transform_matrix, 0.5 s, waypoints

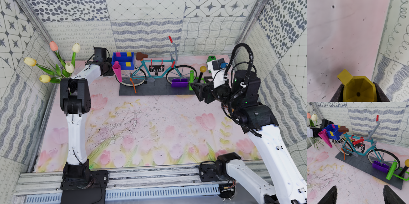R 284 -194 319, 78 50 -38, 48 -86 -15, 61. L 640 227 42, 67 -12 -73, 74 4 67, 36. Camera -117 2 858, 51 -2 -86, -5 -100 -1
right matrix: 0.404 0.482 0.777 0.284 0.062 -0.863 0.502 -0.194 0.912 -0.155 -0.379 0.319; gripper: 0.061
left matrix: 0.052 0.740 0.671 0.640 0.991 0.043 -0.123 0.227 -0.120 0.671 -0.731 0.042; gripper: 0.036

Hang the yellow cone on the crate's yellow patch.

right matrix: 0.404 0.482 0.778 0.284 0.062 -0.863 0.502 -0.194 0.913 -0.155 -0.378 0.320
left matrix: 0.058 0.713 0.698 0.642 0.991 0.043 -0.127 0.227 -0.121 0.700 -0.704 0.069; gripper: 0.000
